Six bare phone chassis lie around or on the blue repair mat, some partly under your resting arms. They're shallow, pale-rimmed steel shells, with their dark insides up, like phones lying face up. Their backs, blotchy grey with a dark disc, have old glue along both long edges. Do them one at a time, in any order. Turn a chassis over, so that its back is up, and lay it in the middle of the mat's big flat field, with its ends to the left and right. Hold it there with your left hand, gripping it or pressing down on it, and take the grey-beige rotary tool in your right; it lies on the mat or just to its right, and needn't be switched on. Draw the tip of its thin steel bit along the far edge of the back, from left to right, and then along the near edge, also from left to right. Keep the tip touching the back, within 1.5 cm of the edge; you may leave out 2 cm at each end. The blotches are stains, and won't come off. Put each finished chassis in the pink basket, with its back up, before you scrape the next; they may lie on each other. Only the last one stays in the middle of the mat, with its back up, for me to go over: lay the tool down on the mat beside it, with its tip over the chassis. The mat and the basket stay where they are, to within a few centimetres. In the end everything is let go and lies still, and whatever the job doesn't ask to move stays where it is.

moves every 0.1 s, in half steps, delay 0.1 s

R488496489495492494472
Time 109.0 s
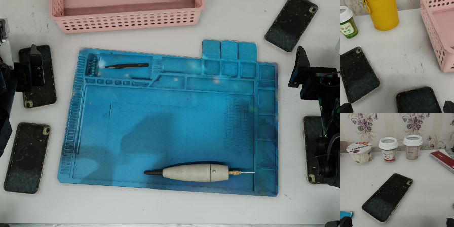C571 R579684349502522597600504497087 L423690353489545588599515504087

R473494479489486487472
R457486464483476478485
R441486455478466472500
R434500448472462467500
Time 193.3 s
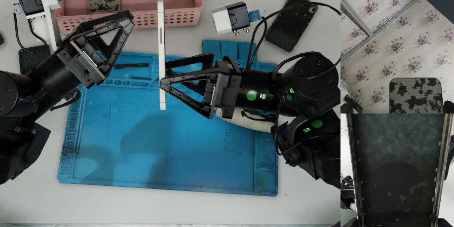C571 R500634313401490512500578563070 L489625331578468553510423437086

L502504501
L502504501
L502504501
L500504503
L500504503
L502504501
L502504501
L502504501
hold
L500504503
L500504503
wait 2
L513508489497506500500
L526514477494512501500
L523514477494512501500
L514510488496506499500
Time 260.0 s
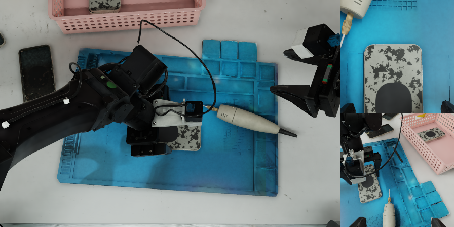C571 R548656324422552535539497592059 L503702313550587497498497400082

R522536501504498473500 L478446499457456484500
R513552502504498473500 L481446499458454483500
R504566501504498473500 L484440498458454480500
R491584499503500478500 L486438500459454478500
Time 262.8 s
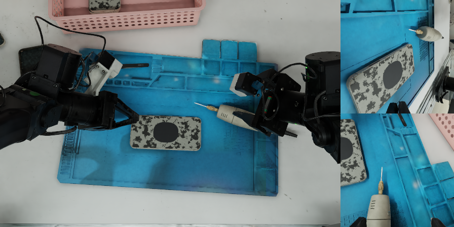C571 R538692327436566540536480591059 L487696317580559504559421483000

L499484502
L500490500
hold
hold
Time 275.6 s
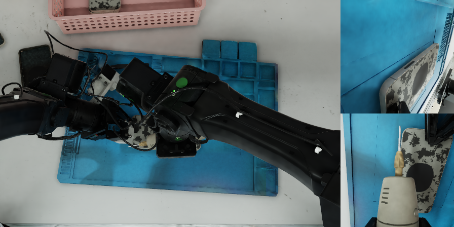C571 R502692306494600504493495600035 L486709316580561497561420498000

R467516501498494496490 L495510497
R468516500498494496490 L495510497
R471518499498494496490 L494510498
R471518499498494496490 L494510498
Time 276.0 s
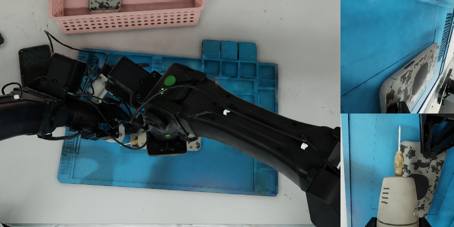C571 R499692306493600505492495600035 L486709316580561497561420498000

R471518499498494496490 L494510498
R474518499498494496490 L495510497
R481518496498494496490 L494510498
R486516495498494496490 L494510498
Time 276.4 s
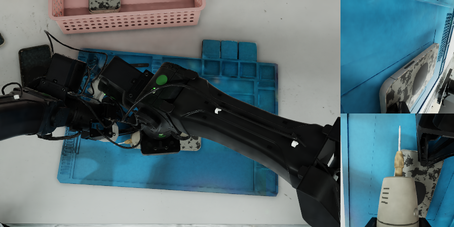C571 R496692307493600505491495599035 L486709316580561497561420498000

R488516496498496496490 L494510498
R488516496498496496490 L495510497
R489516495498496496490 L495510497
R491514496498496496490 L495510497
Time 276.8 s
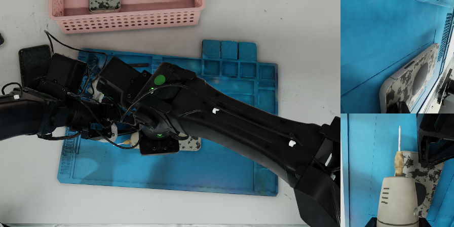C571 R496693307494600504490495599035 L486709316580561497561420498000

R494508498 L494510498
R496502502 L494510498
L494510498
L495510497
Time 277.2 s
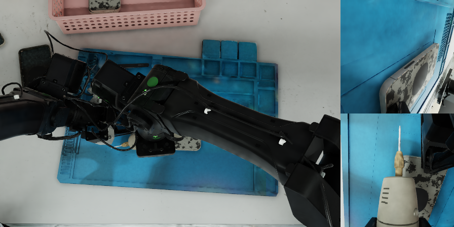C571 R495694306495600504490496599035 L486709316580561497561420498000

L495510497
R527508507498506496490 L494510498
R554514517496512492490 L494510498
R557516516494512491490 L494510498
R554514514496512492490 L495510497
R533502506498506496490 L494510498
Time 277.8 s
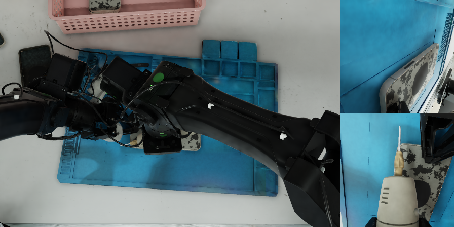C571 R500697309498600502494498600035 L486709316580561497561420498000

R521498498 L494510498
R515496496 L494510498
R515496496 L495510497
R515496496 L495510497
R515496496 L495510497
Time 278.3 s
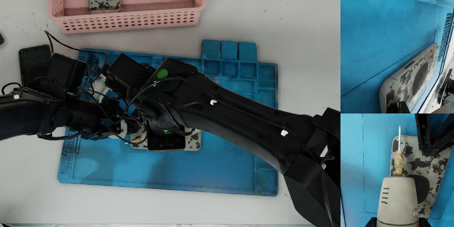C571 R501697309499600501495499600035 L486709316580561497561420498000

R513494499 L494510498
R509490501 L494510498
R509498501499502502490 L494510498
R513508499497502498490 L495510497
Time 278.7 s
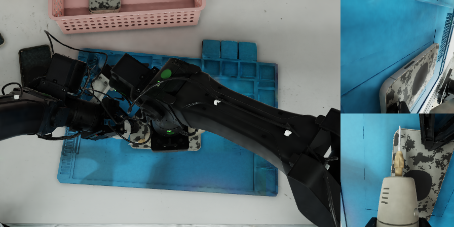C571 R503697309500600501495499600035 L486709316580561497561420498000

R517520497495502494490 L495510497
R520524497495504494490 L494510498
R526522494493504493490 L494510498
R533518494495506494490 L494510498
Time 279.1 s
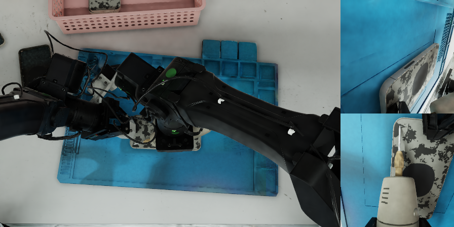C571 R505698308500600499497501600035 L486709316580561497561420498000

R544516490493506493490 L495510497
R555514488493508490490 L494510498
R555510488493508490490 L494510498
R553508488494508491490 L494510498
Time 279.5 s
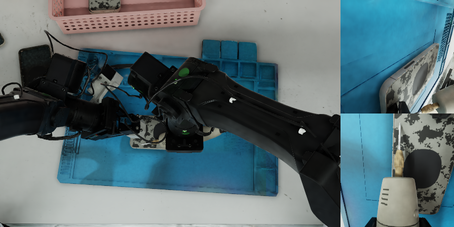C571 R511699308501600497501503600035 L486709316580561497561420498000

R552508486494508491490 L495510497
R552506486494508491490 L497510498
R551506487496508492490 L495510497
R551506487496508492490 L494510498
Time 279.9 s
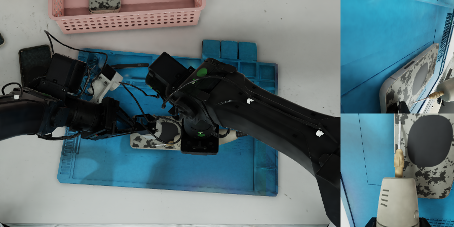C571 R519699306503600495506505600035 L486709316580561497561420498000

R548506488496508492490 L494510498
R548504488496508492490 L494510498
R548506488495510494490 L495510497
R549506486495510494490 L494510498
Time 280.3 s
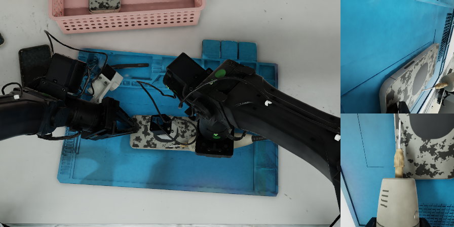C571 R526699305505600494511505599035 L486709316580561497561420498000

R549506486495510494490 L494510498
R546504486496510495490 L494510498
R546504484496510495490 L495510497
R546506484496510495490 L495510497
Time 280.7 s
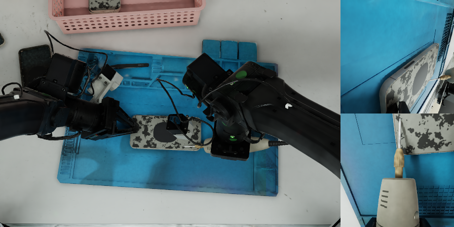C571 R534699303506600493517506598035 L486709316580561497561420498000

R538486485503508502490 L494510498
R529466484511506508490 L494510498
R515476513515508523490 L495510497
R504500542514510535490 L495510497
